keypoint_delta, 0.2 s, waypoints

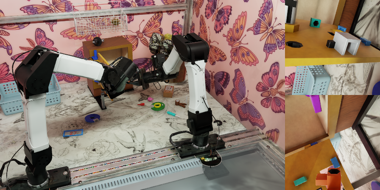R -69 597 1150, -92 32 22, 22 90 -37, 12. L -149 524 976, -31 46 83, 44 85 -31, 3. Camera 715, 0 51 86, 100 0 0

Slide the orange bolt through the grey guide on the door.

R473490509489467455480449467 L500500500502504499498496501
